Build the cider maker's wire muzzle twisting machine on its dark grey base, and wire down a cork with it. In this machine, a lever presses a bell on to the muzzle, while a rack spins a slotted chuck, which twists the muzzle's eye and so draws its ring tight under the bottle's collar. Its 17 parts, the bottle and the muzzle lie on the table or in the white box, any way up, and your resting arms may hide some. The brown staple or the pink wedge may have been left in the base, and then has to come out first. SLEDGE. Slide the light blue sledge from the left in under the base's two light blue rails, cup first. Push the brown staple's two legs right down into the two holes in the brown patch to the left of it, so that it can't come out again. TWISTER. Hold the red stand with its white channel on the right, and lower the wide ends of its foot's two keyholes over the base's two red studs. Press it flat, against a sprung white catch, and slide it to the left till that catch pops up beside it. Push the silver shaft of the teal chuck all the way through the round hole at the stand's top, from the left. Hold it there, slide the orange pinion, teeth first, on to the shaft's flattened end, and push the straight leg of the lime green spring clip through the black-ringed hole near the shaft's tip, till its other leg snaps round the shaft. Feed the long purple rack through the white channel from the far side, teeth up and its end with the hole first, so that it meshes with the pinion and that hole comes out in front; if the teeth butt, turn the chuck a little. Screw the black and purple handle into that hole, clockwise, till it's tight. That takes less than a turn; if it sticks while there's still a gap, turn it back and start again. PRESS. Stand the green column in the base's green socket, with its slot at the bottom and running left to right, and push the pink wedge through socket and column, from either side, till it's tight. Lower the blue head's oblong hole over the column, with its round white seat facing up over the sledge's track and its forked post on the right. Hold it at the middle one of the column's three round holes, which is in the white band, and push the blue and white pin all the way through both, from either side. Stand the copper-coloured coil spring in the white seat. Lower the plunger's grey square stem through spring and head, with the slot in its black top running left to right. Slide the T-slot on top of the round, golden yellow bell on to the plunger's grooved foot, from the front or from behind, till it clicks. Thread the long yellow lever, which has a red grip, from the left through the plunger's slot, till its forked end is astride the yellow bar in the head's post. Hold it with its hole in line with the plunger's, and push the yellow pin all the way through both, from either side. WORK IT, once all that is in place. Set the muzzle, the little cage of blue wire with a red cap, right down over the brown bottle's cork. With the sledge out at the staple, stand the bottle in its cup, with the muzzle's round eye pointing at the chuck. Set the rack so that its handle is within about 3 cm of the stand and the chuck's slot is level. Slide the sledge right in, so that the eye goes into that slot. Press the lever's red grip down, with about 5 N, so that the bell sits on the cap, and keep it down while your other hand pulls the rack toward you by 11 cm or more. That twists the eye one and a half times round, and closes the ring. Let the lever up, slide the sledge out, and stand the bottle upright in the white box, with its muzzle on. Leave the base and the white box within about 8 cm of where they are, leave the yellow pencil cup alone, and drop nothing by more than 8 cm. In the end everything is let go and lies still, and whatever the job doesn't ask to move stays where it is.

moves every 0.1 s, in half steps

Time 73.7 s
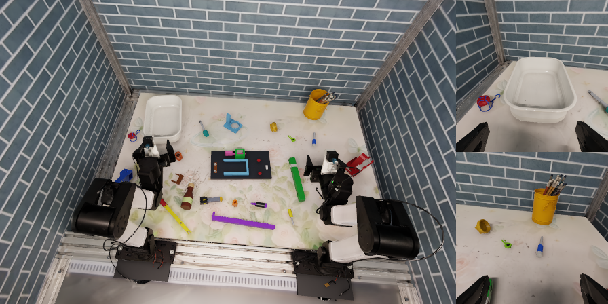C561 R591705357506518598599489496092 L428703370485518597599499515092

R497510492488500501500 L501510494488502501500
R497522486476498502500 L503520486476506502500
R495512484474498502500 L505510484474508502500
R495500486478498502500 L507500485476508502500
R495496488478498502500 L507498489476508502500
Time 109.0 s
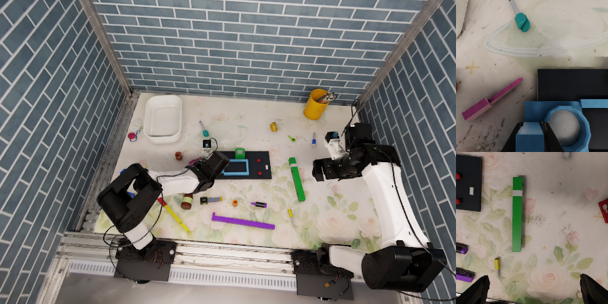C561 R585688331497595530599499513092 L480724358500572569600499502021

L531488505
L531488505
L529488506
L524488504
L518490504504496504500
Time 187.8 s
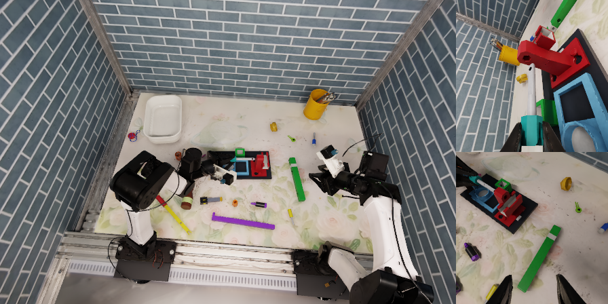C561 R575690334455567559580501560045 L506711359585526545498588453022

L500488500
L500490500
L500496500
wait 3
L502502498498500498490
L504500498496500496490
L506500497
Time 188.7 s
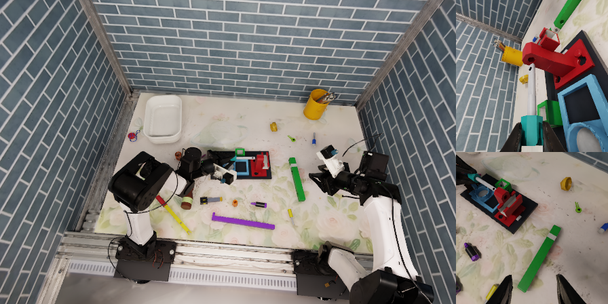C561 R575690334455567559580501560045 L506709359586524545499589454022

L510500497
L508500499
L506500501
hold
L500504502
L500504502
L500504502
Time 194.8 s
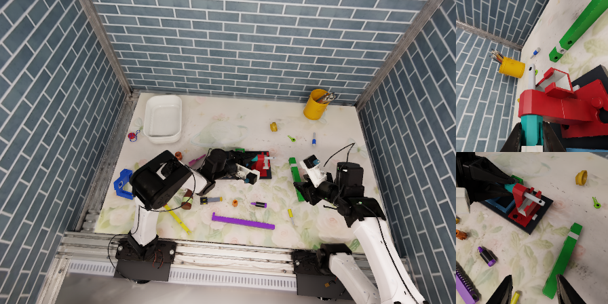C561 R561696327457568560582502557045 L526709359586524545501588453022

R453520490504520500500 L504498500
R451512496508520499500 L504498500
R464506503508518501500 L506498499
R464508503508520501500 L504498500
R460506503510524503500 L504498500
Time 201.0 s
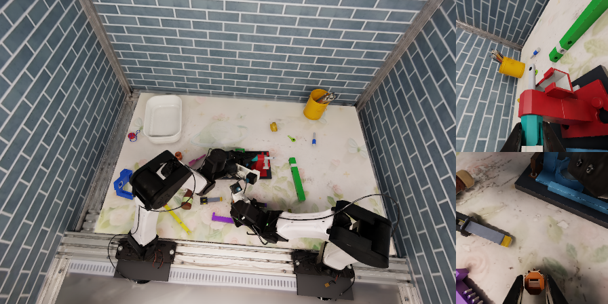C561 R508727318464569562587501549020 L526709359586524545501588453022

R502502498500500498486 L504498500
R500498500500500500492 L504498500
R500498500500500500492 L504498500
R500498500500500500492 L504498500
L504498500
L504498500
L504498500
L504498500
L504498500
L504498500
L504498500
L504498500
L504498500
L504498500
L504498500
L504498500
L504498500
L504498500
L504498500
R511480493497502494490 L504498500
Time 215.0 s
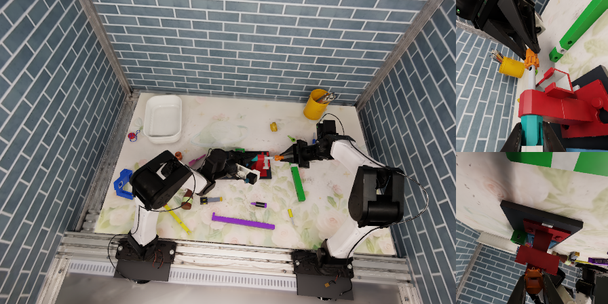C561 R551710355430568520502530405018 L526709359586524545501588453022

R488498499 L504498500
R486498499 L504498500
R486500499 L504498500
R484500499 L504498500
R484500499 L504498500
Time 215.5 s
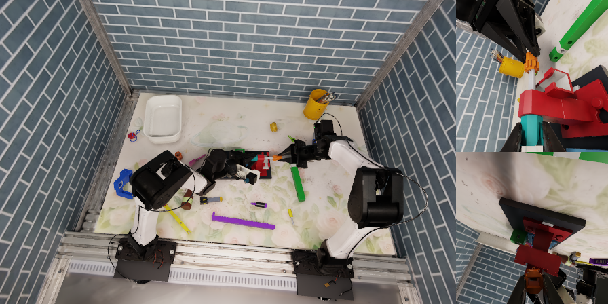C561 R549710355430569520502530405018 L526709359586524545501588453022

R488500499 L504498500
R492500499 L504498500
R494500499 L504498500
R494500499 L504498500
R496500498 L504498500
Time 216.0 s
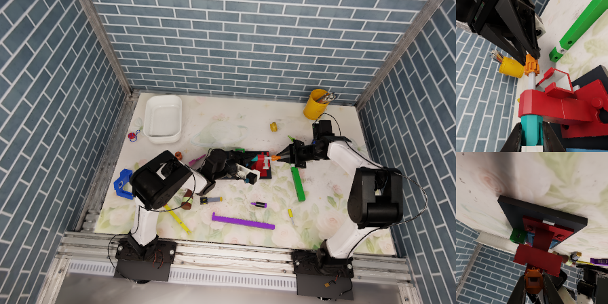C561 R548710355430569520502530405018 L526709359586524545501588453022

L504498500
L504498500
L504498500
L504498500
L504498500
L504498500
L504498500
L504498500
R492498501500500502509 L504498500
R484498501500502502500 L504498500
R478498502 L504498500
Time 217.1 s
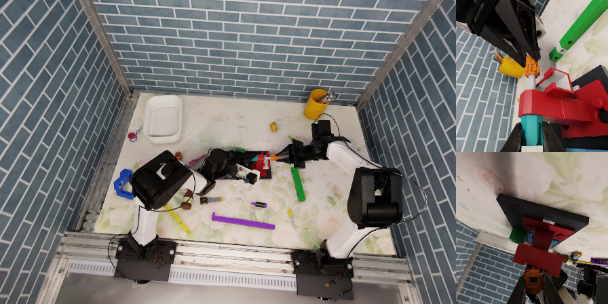C561 R547710355430568520502530405018 L526709359586524545501588453022

R476498502 L504498500
R482498502 L504498500
R480498502 L504498500
R480498502 L504498500
R478498500 L504498500
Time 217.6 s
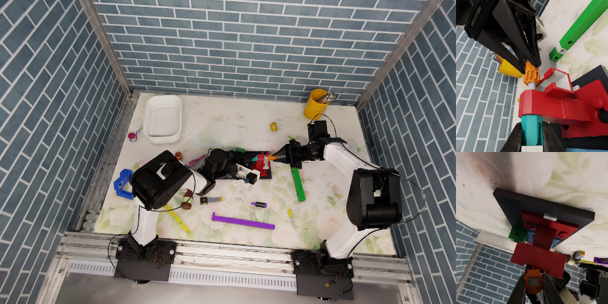C561 R543710355430568520501530404018 L526709359586524545501588453022

R478498500500498500500 L504498500
R478496500 L504498500
R482498500500498502500 L504498500
R486498499 L504498500
R492498499 L504498500
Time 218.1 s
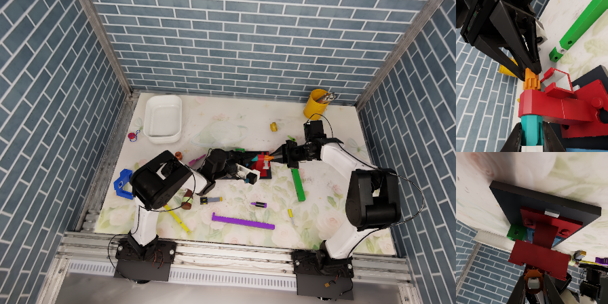C561 R541710355430568520502530405018 L526709359586524545501588453022

R494498499 L504498500
R494498499 L504498500
R494498499 L504498500
R496498498 L504498500
R496498498 L504498500
R498498498 L504498500
R498498498 L504498500
L504498500
L504498500
L504498500
L504498500
L504498500
L504498500
L504498500
L504498500
R500500500500500498500 L504498500
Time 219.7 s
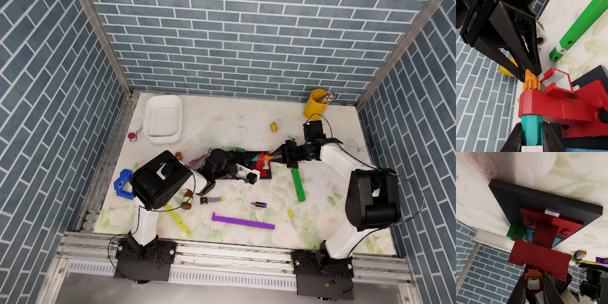C561 R540710355430568520501530405018 L526709359586524545501588453022

R500500500500500498514 L504498500
R502500500500500498509 L504498500
R504504502 L504498500
R512510505499504492500 L504498500
R517512507499506490500 L504498500
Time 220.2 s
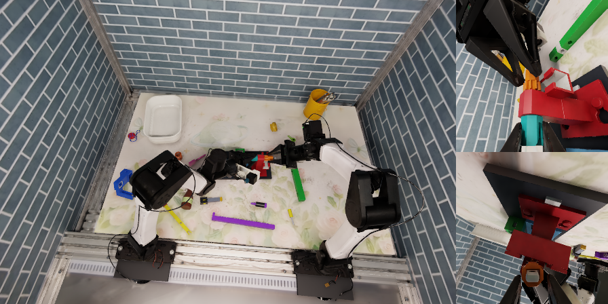C561 R538708354427565519503530405027 L526709359586524545501588453022

R517514507499506490500 L504498500
R517514507499506490500 L504498500
R515512507499504492511 L504498500
R512510505499504494511 L504498500
R508506503500502496506 L504498500
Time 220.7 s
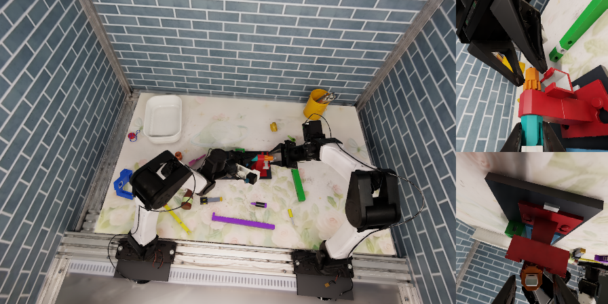C561 R539709354429568519502530405038 L526709359586524545501588453022

R504504504 L504498500
L504498500
L504498500
R500502500 L504498500
R500502498498498500500 L504498500
R511494491 L504498500
R523484486496496500500 L504498500
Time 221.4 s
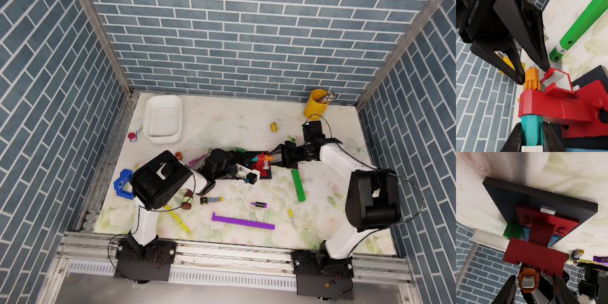C561 R541710354430569518503528404038 L526709359586524545501588453022

R539468485500494500500 L504498500
R547450484506492499500 L504498500
R548454496516482495500 L504498500
R547466506523474492500 L504498500
R540486519525468490500 L504498500
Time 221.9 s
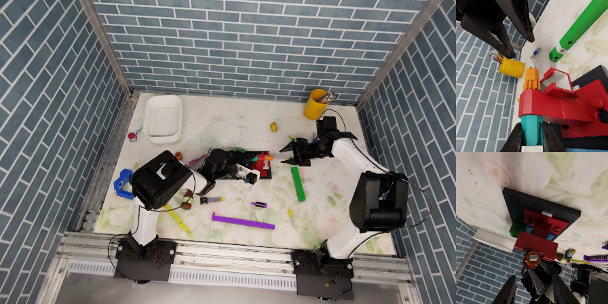C561 R551703354432571520509534406038 L526709359586524545501588453022

R536506523523466488500 L504498500
R530522521517470486500 L504498500
R526524518513472487500 L504498500
R523520516515474487500 L504498500
R524518518517474486500 L504498500
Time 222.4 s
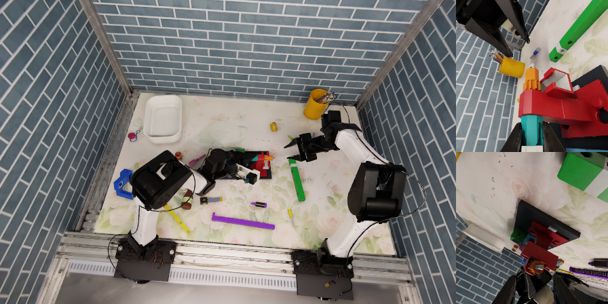C561 R557705359435574517527543414038 L526709359586524545501588453022

R526520518519470484500 L504498500
R526522518519468484500 L504498500
R526522522521466482500 L504498500
R526524522522464480500 L504498500
R526524524524462480500 L504498500
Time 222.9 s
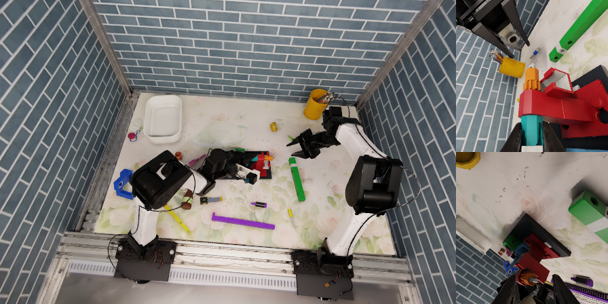C561 R561708363439578516544550425038 L526709359586524545501588453022

R526524526526458478500 L504498500
R528526526528458477500 L504498500
R528526526528456475500 L504498500
R526526526528456475500 L504498500
R525524530528456475500 L504498500
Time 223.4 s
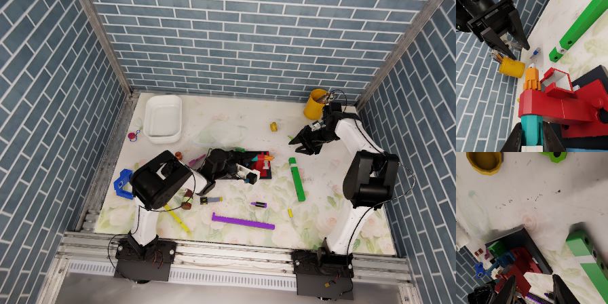C561 R566711369447583516567553448038 L526709359586524545501588453022

R521524528530456475500 L504498500
R516524527530456475500 L504498500
R517524529530456475500 L504498500
R515524537532454477500 L504498500
R518524541532454477500 L504498500
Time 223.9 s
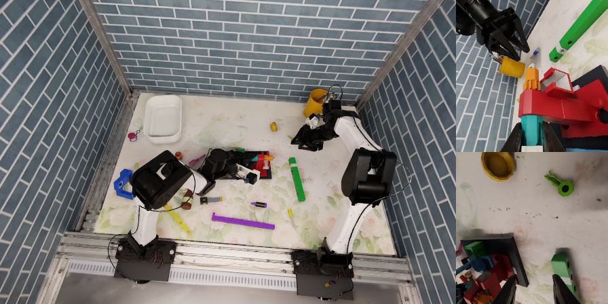C561 R571713374455587519585548479038 L526709359586524545501588453022

R515524539532454475500 L504498500
R513522539534454475500 L504498500
R513520539534456475500 L504498500
R516522541534456475500 L504498500
R513524539534456475500 L504498500
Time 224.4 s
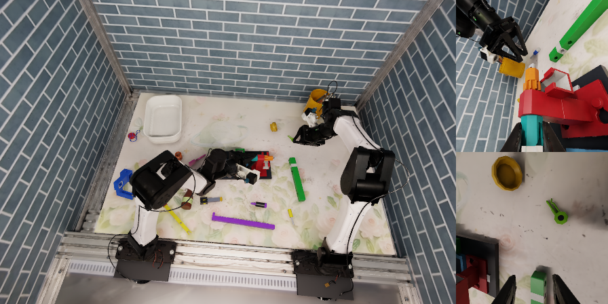C561 R575715380462589525593536510038 L526709359586524545501588453022

R513526539532454475500 L504498500
R511528537532454477500 L504498500
R515532535530456477500 L504498500
R517532533528458477500 L504498500
R512530523521468482500 L504498500
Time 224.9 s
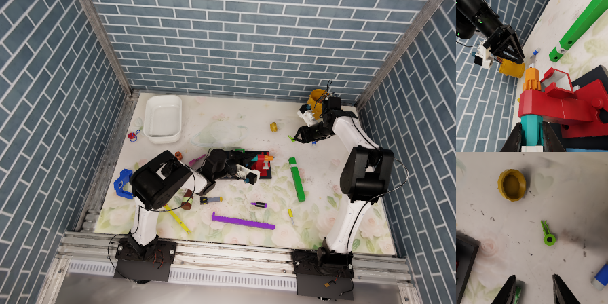C561 R578716386467588533590519538038 L526709359586524545501588453022

R508532521519470484500 L504498500
R508534519517472484500 L504498500
R508532517515476487500 L504498500
R508532517515476489500 L504498500
R509534515515476489500 L504498500
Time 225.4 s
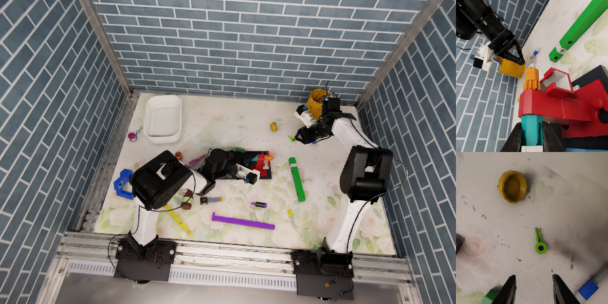C561 R579717389470587538585506553038 L526709359586524545501588453022

R507532513511480491500 L504498500
R509532513509482491500 L504498500
R509530513509482491500 L504498500
R507528509507486493500 L504498500
R507526507504492496500 L504498500
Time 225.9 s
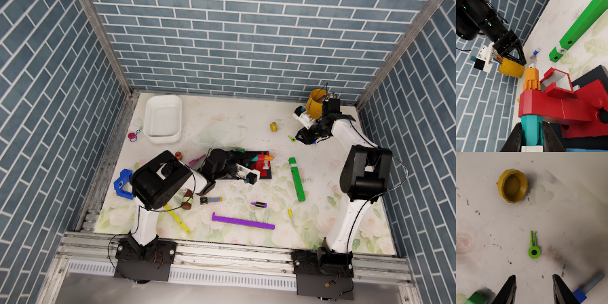C561 R580719391470586541579498561038 L526709359586524545501588453022

R504526504 L504498500
R502526504 L504498500
R502526502 L504498500
R502526502 L504498500
R502522500 L504498500
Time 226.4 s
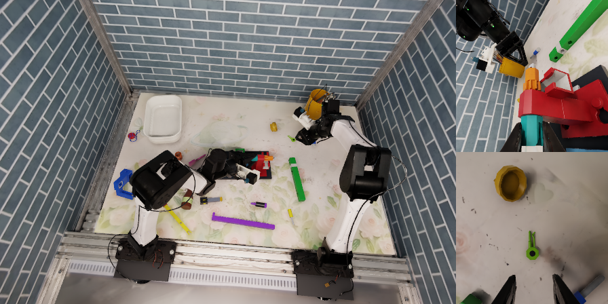C561 R580720392471586541578497562038 L526709359586524545501588453022

R500514500 L504498500
L504498500
L504498500
L504498500
L504498500
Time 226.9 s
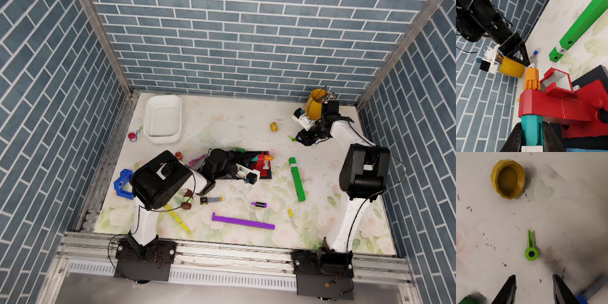C561 R581722392471587540578497562038 L526709359586524545501588453022

L504498500
L504498500
L504498500
L504498500
R489514509502498502500 L504498500
R483526516504498504500 L504498500
R480532520 L504498500
R483536516 L504498500
R483530516 L504498500
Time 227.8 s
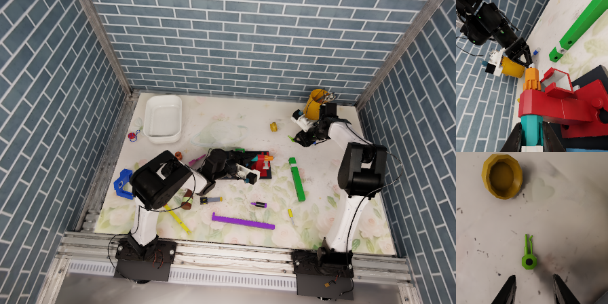C561 R580727394470586541578497563038 L526709359586524545501588453022

R483522516 L504498500
R483518514 L504498500
R485518509 L504498500
R485516509498502502500 L504498500
R485518507 L504498500
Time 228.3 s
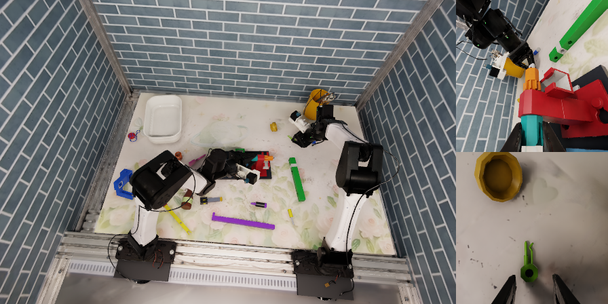C561 R579730395470586541578497563038 L526709359586524545501588453022

R485520507 L504498500
R487512509 L504498500
R489504509 L504498500
R491500509500502500488 L504498500
R491498509500502500488 L504498500
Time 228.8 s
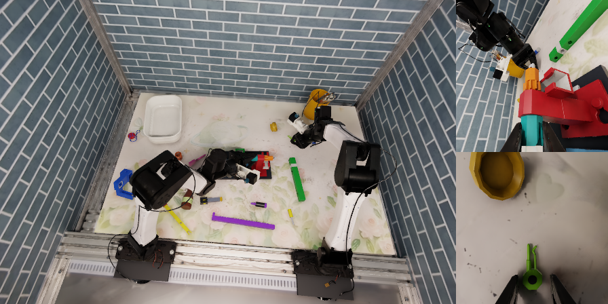C561 R578732395469586540578498563030 L526709359586524545501588453022

R493498507500502500493 L504498500
R493498507 L504498500
R495496508 L504498500
R497496508 L504498500
R501496506502500498487 L504498500
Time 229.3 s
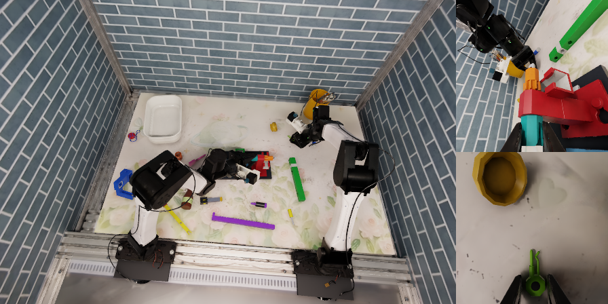C561 R576732396469586540578499563023 L526709359586524545501588453022

R504498502500500498487 L504498500
R504498500500500498493 L504498500
R504500500 L504498500
L504498500
L504498500
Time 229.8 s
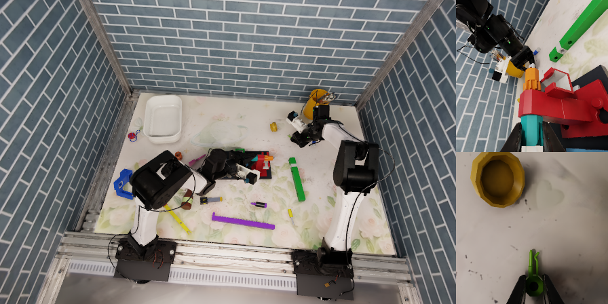C561 R577732396470586541578498562018 L526709359586524545501588453022

R502502498500500500506 L504498500
L504498500
L504498500
L504498500
L504498500
L504498500
L504498500
L504498500
L504498500
L504498500
L504498500
L504498500
L504498500
L504498500
L504498500
R497478490494502503500 L504498500
R496456482490504503500 L504498500
R490440473483510510500 L504498500
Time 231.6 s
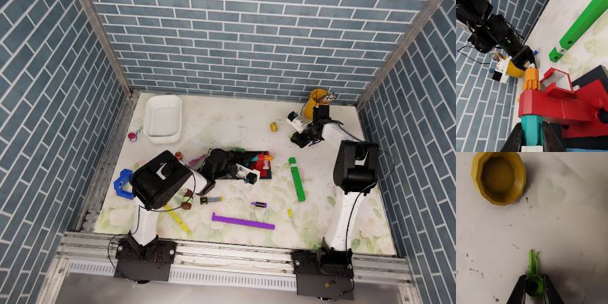C561 R577732395469587539578500562018 L526709359586524545501588453022

R485424469477518514500 L504498500
R477412470476528520500 L504498500
R471408468474534524500 L504498500
R463412463472536527500 L504498500
R460420459470538529500 L504498500
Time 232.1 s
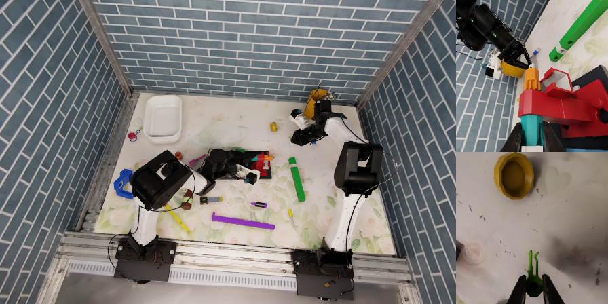C561 R574725388466590528587518546018 L526709359586524545501588453022

R460424457468538529500 L504498500
R460422459468538529500 L504498500
R460420461468538529500 L504498500
R460418461470538529500 L504498500
R460418459470538529500 L504498500
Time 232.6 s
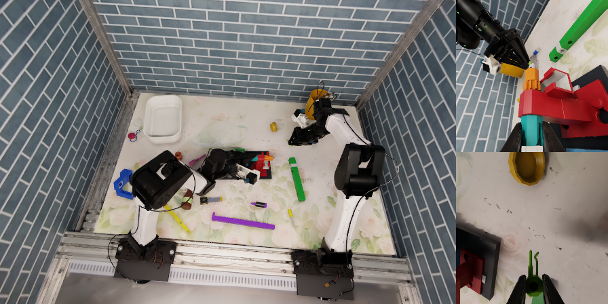C561 R568719379458589517590539519018 L526709359586524545501588453022

R460418459470538529500 L504498500
R460418461470538529500 L504498500
R458420459468538529500 L504498500
R458420459469536531500 L504498500
R458420459469536531500 L504498500
